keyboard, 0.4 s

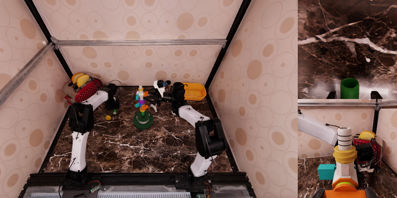R -9 589 526, -98 1 18, 18 2 98, 46. L -254 858 616, 2 98 20, 99 -5 16, 37. Camera 878, 1 77 64, 100 -1 0

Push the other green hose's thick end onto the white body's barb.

R> x11
